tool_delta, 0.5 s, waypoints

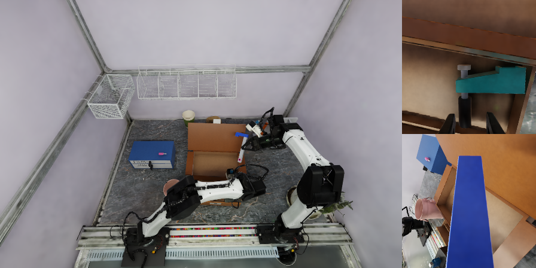R 211 680 465, -78 61 12, 60 68 42, 12. L 138 839 291, -11 94 32, 99 7 14, 30. Camera 888, -1 77 63, 100 1 0

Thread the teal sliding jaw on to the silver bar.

R500500500500500500488 L501496499502501501499
